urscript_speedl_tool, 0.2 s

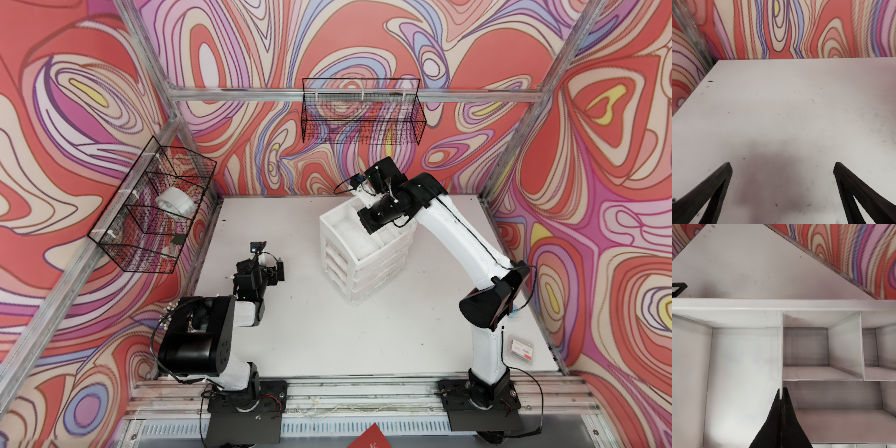R 82 605 505, -33 86 40, 79 2 62, 2. L -236 803 498, -3 42 91, 100 1 3, 93. Camera 879, 0 77 63, 100 0 0

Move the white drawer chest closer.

speedl(in_tool([-0.011, -0.118, 0.001, -0.01, -0.01, 0.04]), a=5) # right
rq_move(255) # right
speedl(in_tool([0.000, 0.000, 0.000, 0.00, 0.00, 0.00]), a=5) # left
rq_move(0) # left
